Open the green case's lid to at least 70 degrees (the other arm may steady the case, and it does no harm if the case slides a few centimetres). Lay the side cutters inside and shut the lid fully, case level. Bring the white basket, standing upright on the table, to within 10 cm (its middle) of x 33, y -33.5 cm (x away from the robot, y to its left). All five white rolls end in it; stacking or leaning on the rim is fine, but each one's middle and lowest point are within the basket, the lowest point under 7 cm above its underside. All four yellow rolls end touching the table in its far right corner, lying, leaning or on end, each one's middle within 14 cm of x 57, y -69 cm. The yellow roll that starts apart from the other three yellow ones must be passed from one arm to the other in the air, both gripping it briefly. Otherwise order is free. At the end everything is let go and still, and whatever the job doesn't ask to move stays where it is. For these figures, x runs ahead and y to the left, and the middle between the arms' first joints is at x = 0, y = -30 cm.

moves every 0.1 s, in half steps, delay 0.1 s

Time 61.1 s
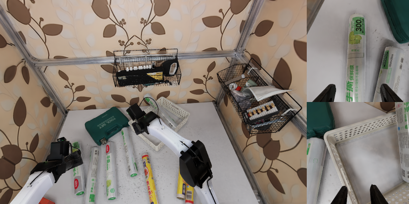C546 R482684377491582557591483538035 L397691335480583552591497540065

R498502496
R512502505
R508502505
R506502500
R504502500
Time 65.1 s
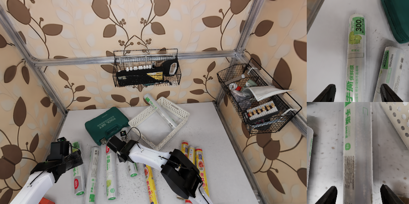C546 R462710351489586549596496528064 L397691335480583552591497540065

R494550506
R496540506
R500534504
R502534502494498498500
R504536500492498495500
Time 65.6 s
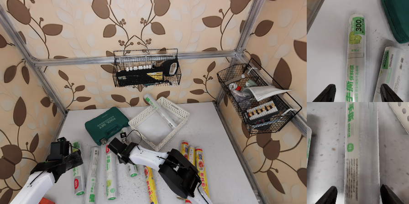C546 R461713352486585551596499528064 L397691335480583552591497540065

R506536498492498495500
R506530498494500496500
R504516500
R502504500
hold
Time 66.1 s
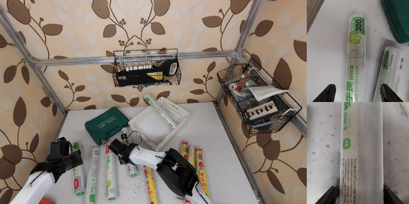C546 R461718351488587548596498529064 L397691335480583552591497540065

hold
R500500500500500500470
R502500500500500500470
R500500500500500500484
R500500500500500500488
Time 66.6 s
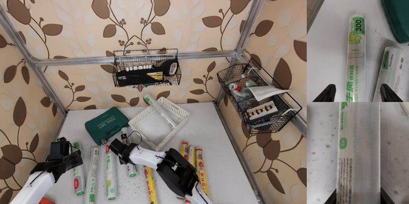C546 R462718351488587548596498529047 L397691335480583552591497540065

R500500500500500500488
R500500500500500500488
R504486476
R507474452
R510444439
R511416429
R504366444
R498320466
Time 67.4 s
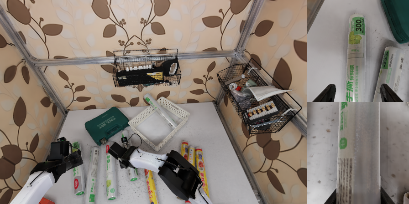C546 R464716344490589545595495530047 L397691335480583552591497540065

R503288510509500509490
R509272539515496511490
R543316575518486505490
R577370607520480495490
R596416631521474487490
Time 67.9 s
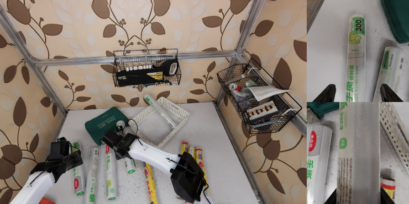C546 R466689351488587547594494534047 L397691335480583552591497540065

R589432638523468487490
R571434637527460490490
R551432640530454494490
R542440647532452496490
R536454653534452496490
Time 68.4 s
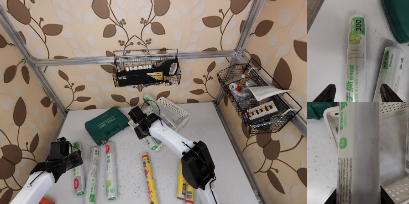C546 R487687375491586549587482546047 L397691335480583552591497540065

R535468645532454494490
R533472636530456494490
R520464618530462498490
R509454603530468502490
R502454586530474506490
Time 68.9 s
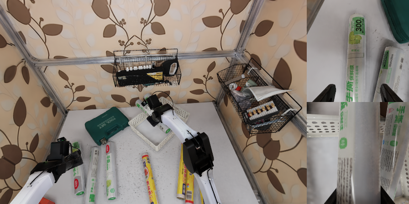C546 R501693399487584553573472562047 L397691335480583552591497540065

R503460582531478510490
R492484562537484520490
R483508545542488529490
R480516529542492533490
R478494523544492533490
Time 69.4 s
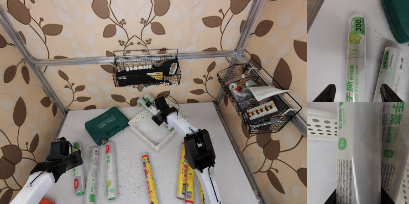C546 R505703408477575562570469564047 L397691335480583552591497540065

R479494519536494528490
R481496515530496526490
R483486509521496517490
R486480505513496513490
R486478503507496509490
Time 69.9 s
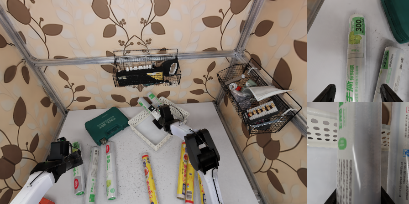C546 R504706410469563572573467560047 L397691335480583552591497540065

R486478501505496508490
R486478501505496508490
R486478501505496508490
R486478501505496508490
R488480501504498506490
